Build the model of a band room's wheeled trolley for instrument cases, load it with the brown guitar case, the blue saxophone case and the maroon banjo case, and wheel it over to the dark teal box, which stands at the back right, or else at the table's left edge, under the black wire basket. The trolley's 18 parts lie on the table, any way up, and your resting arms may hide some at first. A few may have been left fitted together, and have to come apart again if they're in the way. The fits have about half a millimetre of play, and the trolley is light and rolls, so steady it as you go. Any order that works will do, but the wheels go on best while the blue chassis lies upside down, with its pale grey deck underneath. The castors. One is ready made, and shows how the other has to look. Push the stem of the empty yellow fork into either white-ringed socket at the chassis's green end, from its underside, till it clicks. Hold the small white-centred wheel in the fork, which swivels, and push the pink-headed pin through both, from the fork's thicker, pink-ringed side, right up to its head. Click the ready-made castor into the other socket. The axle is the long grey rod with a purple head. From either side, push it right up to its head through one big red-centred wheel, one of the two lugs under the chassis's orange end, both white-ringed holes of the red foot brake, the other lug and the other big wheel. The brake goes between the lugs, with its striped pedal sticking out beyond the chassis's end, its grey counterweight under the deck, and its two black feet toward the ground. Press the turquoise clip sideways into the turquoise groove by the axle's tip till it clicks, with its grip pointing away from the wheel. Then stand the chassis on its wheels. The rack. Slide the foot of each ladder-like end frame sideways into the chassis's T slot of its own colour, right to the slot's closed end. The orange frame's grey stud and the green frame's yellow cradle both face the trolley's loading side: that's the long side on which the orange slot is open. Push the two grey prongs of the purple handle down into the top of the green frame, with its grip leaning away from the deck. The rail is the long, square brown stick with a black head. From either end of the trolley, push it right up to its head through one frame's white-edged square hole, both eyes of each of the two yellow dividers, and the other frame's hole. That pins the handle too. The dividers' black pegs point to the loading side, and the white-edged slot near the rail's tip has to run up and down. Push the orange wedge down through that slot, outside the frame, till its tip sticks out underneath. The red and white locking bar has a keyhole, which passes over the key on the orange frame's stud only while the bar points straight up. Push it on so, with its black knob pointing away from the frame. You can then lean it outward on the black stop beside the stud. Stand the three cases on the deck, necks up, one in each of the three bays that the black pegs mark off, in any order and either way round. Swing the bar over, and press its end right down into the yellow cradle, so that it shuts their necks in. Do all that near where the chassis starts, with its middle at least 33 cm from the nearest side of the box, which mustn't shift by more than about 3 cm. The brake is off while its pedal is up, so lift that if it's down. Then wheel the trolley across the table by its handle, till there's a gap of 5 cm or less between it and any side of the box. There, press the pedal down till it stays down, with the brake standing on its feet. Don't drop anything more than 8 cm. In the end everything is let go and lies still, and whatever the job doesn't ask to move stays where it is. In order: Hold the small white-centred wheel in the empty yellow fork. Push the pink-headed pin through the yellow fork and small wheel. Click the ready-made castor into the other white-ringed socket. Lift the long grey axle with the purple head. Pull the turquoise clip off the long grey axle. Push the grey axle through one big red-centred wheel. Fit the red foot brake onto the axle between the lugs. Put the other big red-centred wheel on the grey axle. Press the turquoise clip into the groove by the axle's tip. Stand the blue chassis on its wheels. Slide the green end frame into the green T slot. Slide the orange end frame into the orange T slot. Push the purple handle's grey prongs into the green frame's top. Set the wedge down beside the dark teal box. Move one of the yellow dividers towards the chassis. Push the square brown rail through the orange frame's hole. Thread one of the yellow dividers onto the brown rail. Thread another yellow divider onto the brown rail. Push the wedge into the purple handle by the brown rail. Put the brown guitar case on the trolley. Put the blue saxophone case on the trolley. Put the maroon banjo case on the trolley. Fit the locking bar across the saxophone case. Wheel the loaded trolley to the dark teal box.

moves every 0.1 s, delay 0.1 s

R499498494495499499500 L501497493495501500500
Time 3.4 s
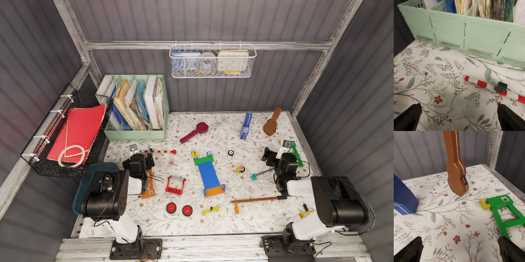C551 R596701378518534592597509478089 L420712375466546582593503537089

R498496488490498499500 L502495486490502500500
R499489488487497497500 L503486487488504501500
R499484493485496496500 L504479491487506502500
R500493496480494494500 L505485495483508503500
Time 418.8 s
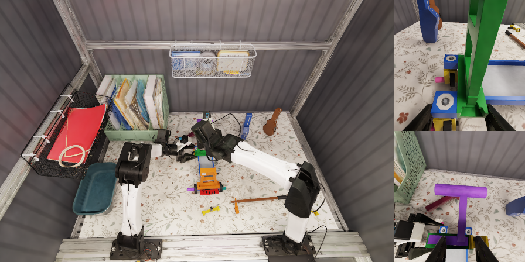C551 R508666379494556582599495511032 L495711381596527507508499400058

R502468506509504507500
R501477506507503505500
R501490505504503503500
R500500503
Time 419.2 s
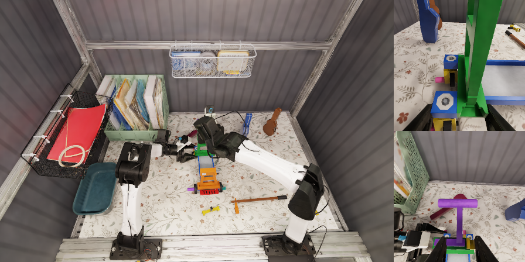C551 R508657380493550587600501508032 L495711381596527507508499400058

R499504502
R499505501
R499505501
R499505500
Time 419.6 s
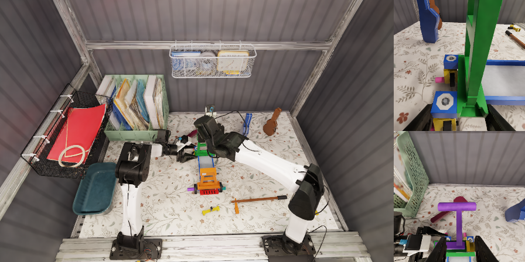C551 R508656381493549587600501507032 L495711381596527507508499400058

R499505500
R499505500
R499505500
R499505500
R499505500
R514509499495499493500 L500500500500500500524
R529513498490500488500 L500500500500500500524
R530514497490499487500 L500500500500500500521
R538509497489500487500 L499503501
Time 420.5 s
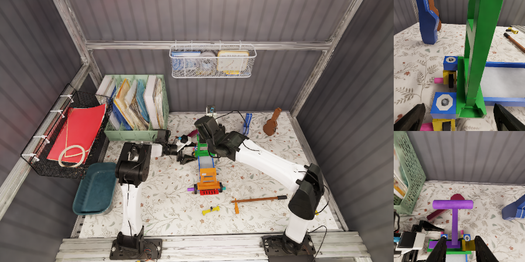C551 R512659381497552585600497506032 L496710381596526506507497400080

R541502495489500488500 L499504502
R547498493488500488500 L499504502502499502500
R538492493491499491500 L499504502
R539490489490499492500 L499504502
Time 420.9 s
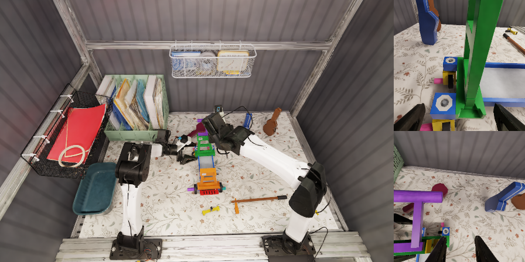C551 R526663382509562578599484502032 L496710381597525506507497400081

R540490486489499492500 L499504501
R546492485487500491500 L499503501
R538493486490499492500 L499503500
R540493483489499493500 L496501497499500501500
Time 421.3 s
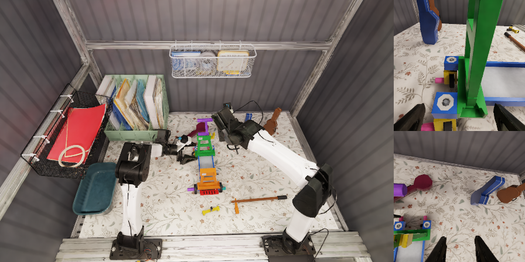C551 R537662381516568571597476501032 L495710381596526507508499400081

R540494479488499493500 L492498493498501501500
R545494476486500492500 L489497490496501501500
R537493479488499494500 L489495491496501501500
R537493477488499494500 L487486496499500501500
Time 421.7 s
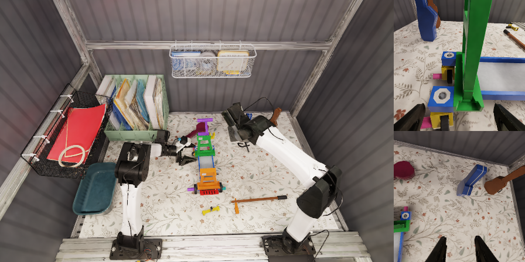C551 R547662378522573564596471501032 L494712380596528506507497400081

R538493473487499494500 L486479499502500502500
R543493470485500494500 L485473502504500502500
R535492474488500495500 L487477502503500502500
R535493473487499496500 L489475503505500503500
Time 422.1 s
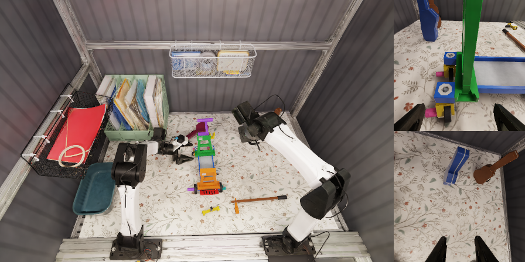C551 R561661373530579554593465501032 L489706381595530507507501400081

R536495471486499496500 L491475503507500505500
R537496471485499496500 L492473503508499506500
R541501472484500496500 L493465505512500507500
R540507474483499497500 L495461506514500507500
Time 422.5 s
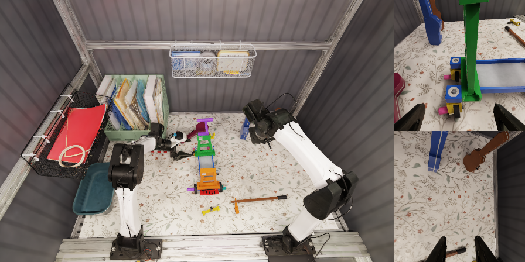C551 R571661369535583544592461502032 L488700382593534510507511401081

R534510476484498497500 L496465505512500507500
R532519477483498498500 L497469502511500506500
R530526477482497498500 L498472500509500506500
R531531478480497498500 L498472499509500507500
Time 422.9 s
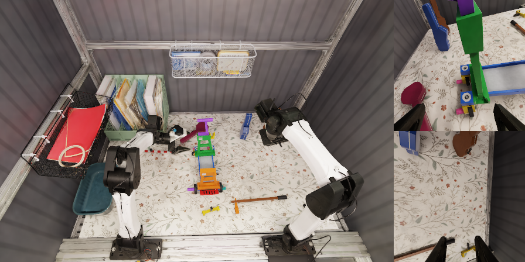C551 R581665366538586533591458504032 L487691385591538515506525403081

R522521482485497499500 L499478499506500505500
R520521481486497501500 L499477498507500505500
R521526479484497501500 L499477497507500505500
R525533476481498502500 L500475497508501506500
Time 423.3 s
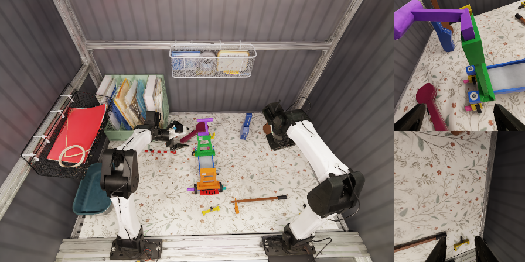C551 R590672363540589521590457508032 L486684386589541519505534406081

R520525480485498502500 L501477497507501504500
R518525479484497503500 L501474496508501504460
R518529476483497504500 L500475494507501505460
R522534472480498505500 L500472494508501506477
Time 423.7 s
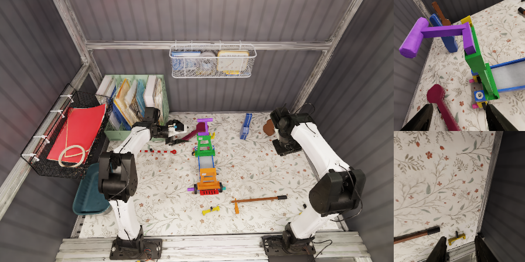C551 R599680358540591509590459513032 L485678386587544523502543410041

R518529475483498504500 L500475495507501504500
R515528473483498505500 L500475493507501504500
R514529470483498507500 L500475493508500505500
R517533465480499508500 L501472493509500505500
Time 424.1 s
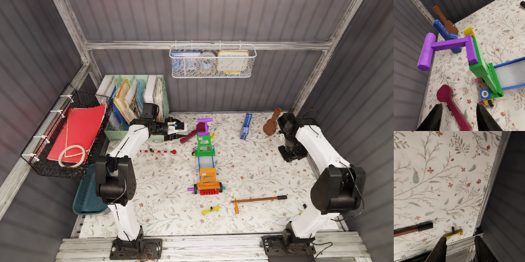C551 R606688353538592496592463516032 L485671385585546526499551414039

R514526470483499507500 L501475493507501504500
R511525468483498509500 L501472493508501504500
R509526465483498510500 L500473492508501505500
R510529458481499512500 L501471489509501506500
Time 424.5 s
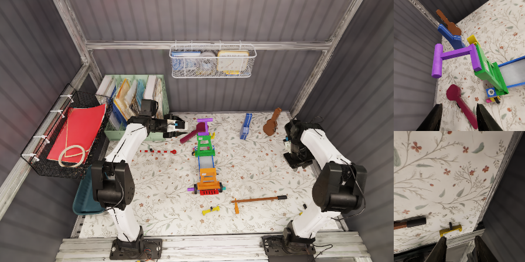C551 R613695345534593483593469518032 L485664385583547530496559420039

R507523465484499510500 L501475490507501504500
R504522464485499512500 L501472489509500504500
R502522461485499513500 L501472489509500505500
R502526454483500515500 L501469488510500506500
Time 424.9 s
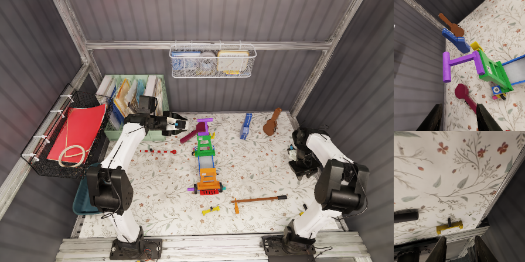C551 R618702337527592472596478518032 L485657383581548535493567426039

R502525449482502516500 L501463487512500506500
R499523449483503516500 L501462486513500505500
R496520450483504516500 L501463485513500505500
R493513463487502513500 L503460485513499504500
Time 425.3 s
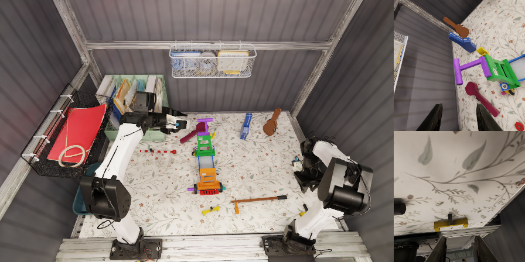C551 R622710324516590458598489514032 L485646379579546541488576436039

R490506476491500511500 L504457485514499504500
R488502484494498508500 L504462487512499503500
R488500486494498508500 L506461487512498502500
R488500485494498507500 L509461487512498500500
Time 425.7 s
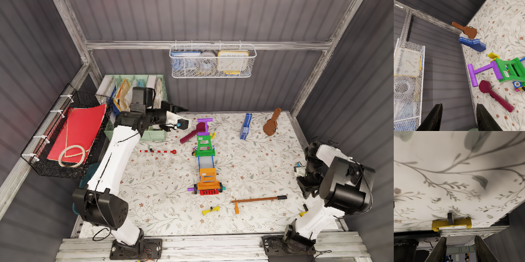C551 R622712321512589456599493513032 L487633376577542548486585449039

R488499485494499507500 L510462487512498499500
R489499486494499506500 L513458487512498497500
R492497489495499505500 L515454487512498495500
R495497493497499503500 L515457488511498494500
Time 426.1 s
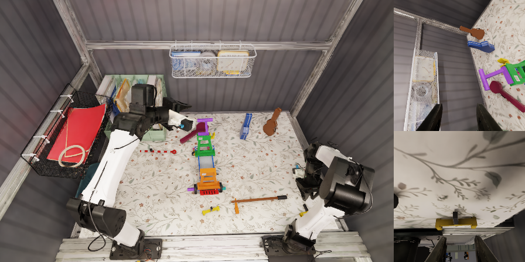C551 R620712319509588453599498514032 L491623371577537552485590459039

R497498496 L517458487510499493500
R499499498 L518458486509499492500
L519458485508500491500
L518460483507500490500
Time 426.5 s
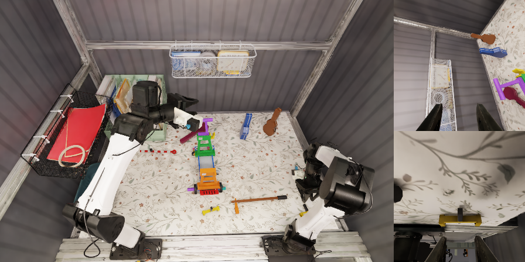C551 R619712317507587451599500514032 L498613366580528553488594468039

L518464482505500490500
L518467481503501491500
L520470480502502491500
L521473479501503491500
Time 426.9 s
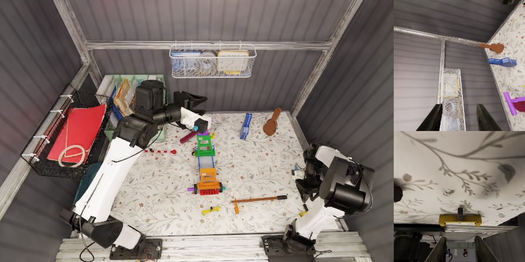C551 R619712317507587451599500514032 L504607361583522551492596472039

L523476477499504491500
L523475475499504491500
L523473471499504491500
L523472469498505490500
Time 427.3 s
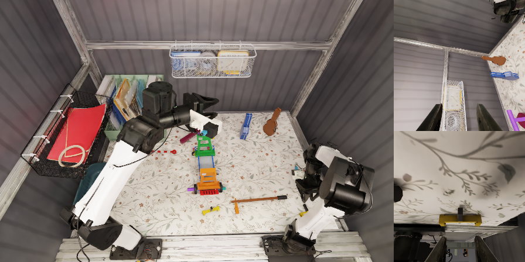C551 R619712317507587451599500514032 L513602353588518545495596472039

L515476478499503492500
L514476477498503492500
L515477474498504492500
L514481477497503493500
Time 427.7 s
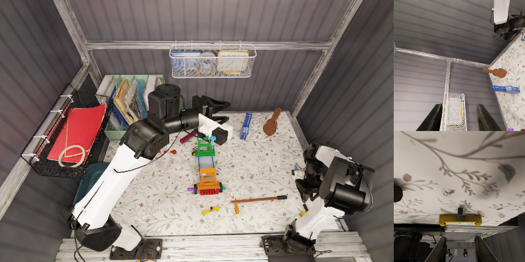C551 R619712317507587451599500514032 L521597343591514538498596471039

L516484473496505493500
L516485471496505494500
L518488467495507495500
L519490465494508496500
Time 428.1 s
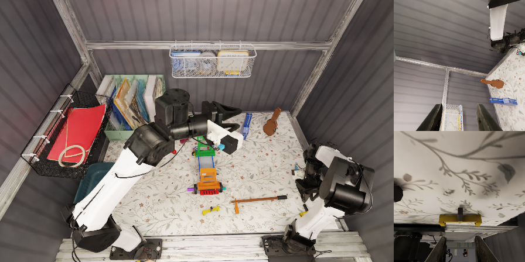C551 R619712318507587451599500514032 L528596333595513529497595468039

L516494468493507498500
L516498469492507499500
L517503469491507501500
L518507468490507502500
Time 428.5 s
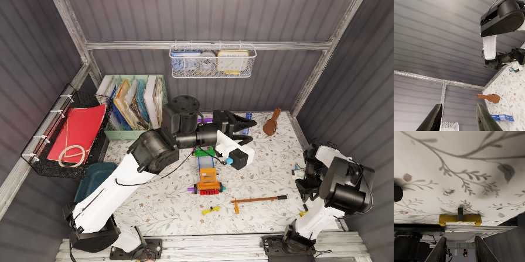C551 R619712318507587451599500514032 L534595321598512518495594465039

L518509466490508503500
L519511464489508504500
L516510475491506504500
L516512474491506505500
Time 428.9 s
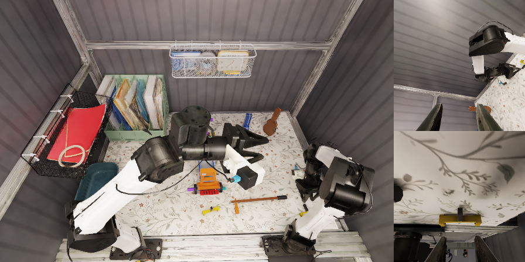C551 R619712318507587451599500514032 L538596308598516507488591460039

L516515472492506506500
L517517468492507507500
L518521466493508508500
L518525470494507510500
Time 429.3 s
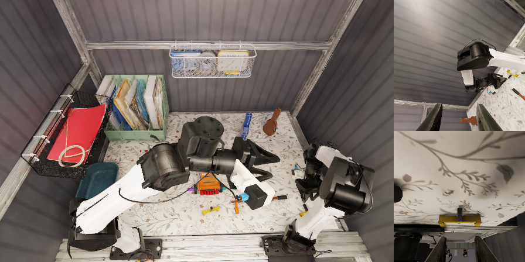C551 R619712318507587451599500515032 L542600297598521497479589458039

L517529471494506511500
L517534473496506512500
L516537475497506513500
L515535481497505512500
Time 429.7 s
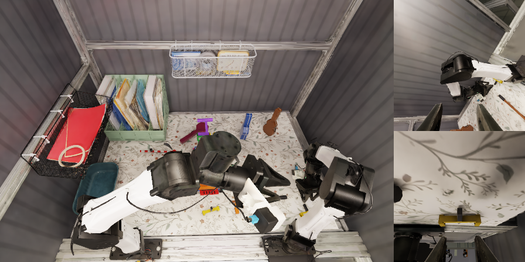C551 R619712318508587451599500515032 L546606288595529488469586459039

L515541481498505514500
L515544480499505515500
L513546477500506515500
L511547478501506515500
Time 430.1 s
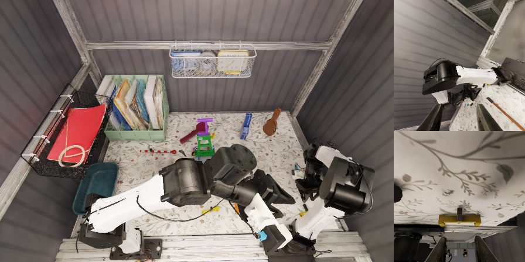C551 R619712318508587451599500515032 L549614280590539482457581461039

L508547479501506515500
L507544481501505515500
L506537485501504513500
L505534487501503512500
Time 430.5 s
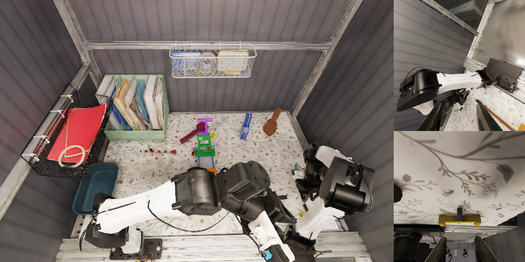C551 R619712318508587451599500515032 L550626273583551476444575466039

L503529490501503510500
L502525490501503509500
L502523492501502508500
L503523492501502507500
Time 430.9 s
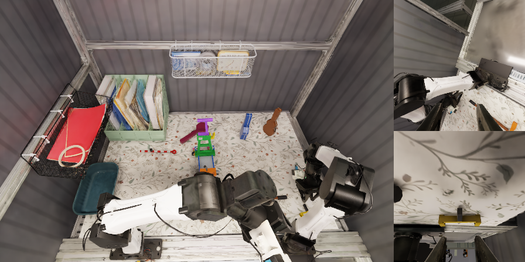C551 R619712318508587451599500515032 L550630270578556474438572470039

L503522493500502507500
L503522493500501507500
L503523493500501507500
L504523493500501507500
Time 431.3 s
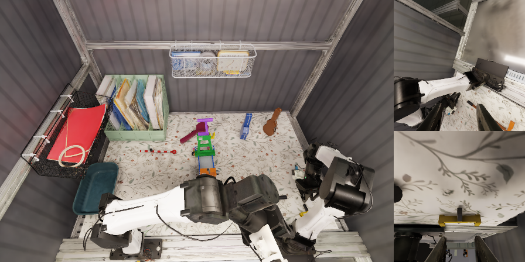C551 R619712318508587451599500515032 L550632268577558473436571471039

L504520496500501507500
L504517498500500506500
L503515499499500505500
L503510499499500503500
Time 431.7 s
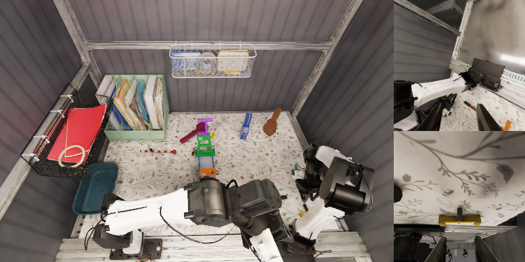C551 R619712318508587451599500515032 L550635267575561473433569472039

L503509499
L503509499
L503508499
L502506499
